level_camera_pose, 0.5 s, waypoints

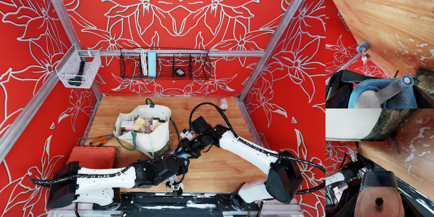R 88 716 313, -71 68 -19, 70 72 -2, 57. L 85 723 277, 61 59 53, -74 67 10, 91. Camera 880, 0 76 65, 100 0 0
R522679328429568481570572498057 L521681319561559553426567510091

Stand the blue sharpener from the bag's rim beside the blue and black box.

R522678328429568481569572499017 L518678316561559553426567510092
